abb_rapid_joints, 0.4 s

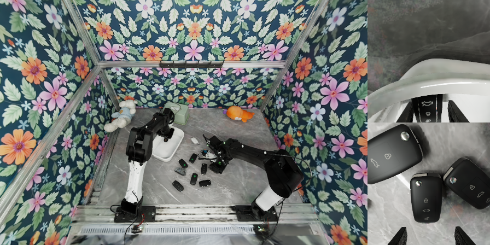R joints 37 96 59 -53 1 -17, 224 -143 44, 0 -2 -100, 80 -60 1, 51. L joints -17 132 104 -54 0 2, 460 173 22, 15 -4 -99, -32 -95 -1, 41. Camera -122 67 896, 63 -1 -78, -1 -100 0
T_ROB_R: MoveAbsJ [36.9,95.5,58.9,-53.3,0.8,-16.6], vmax, fine, tool0;
T_ROB_R: g_MoveTo 50.8;
T_ROB_L: MoveAbsJ [-16.6,131.5,104.3,-53.6,0.0,2.4], vmax, fine, tool0;
T_ROB_L: g_MoveTo 40.6;

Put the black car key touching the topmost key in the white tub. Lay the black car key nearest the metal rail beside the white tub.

T_ROB_R: MoveAbsJ [37.3,98.6,55.3,-46.3,0.4,-15.2], vmax, fine, tool0;
T_ROB_R: g_MoveTo 51.3;
T_ROB_L: g_MoveTo 41.5;
